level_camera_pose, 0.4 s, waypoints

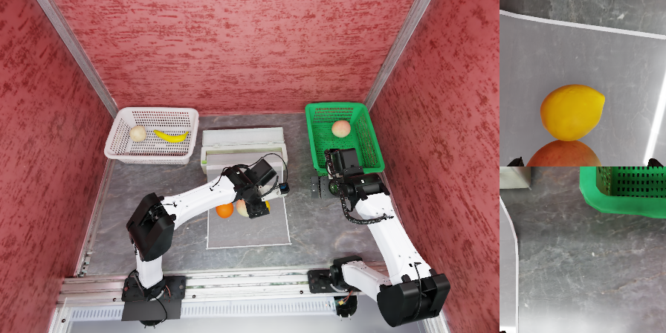R 259 766 389, -2 89 46, 100 -1 6, 90. L 40 846 365, 30 94 15, 21 9 -97, 68. Camera 948, 0 85 52, 100 0 0
R565692347498589546600499506090 L510711341530594515521509403068

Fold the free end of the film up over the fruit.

R565692347498589545600499507091 L502714323532595506512502401050
